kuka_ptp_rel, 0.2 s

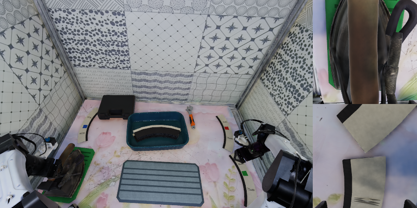R joints -29 103 72 -52 -10 -50, 323 -443 54, 16 9 -98, 38 -92 -3, 79. L joints 48 73 66 -76 9 48, 168 454 155, 19 -4 -98, -1 -100 3, 79. Camera -55 14 820, 69 1 -72, 4 -100 2

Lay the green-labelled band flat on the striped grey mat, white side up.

R: PTP_REL {A1 0.38, A2 1.46, A3 -1.48, A4 3.17, A5 -0.04, A6 0.66}
R: GRIP(78.2)
L: PTP_REL {A1 0.60, A2 -0.55, A3 -3.40, A4 2.85, A5 0.35, A6 0.77}
L: GRIP(78.2)
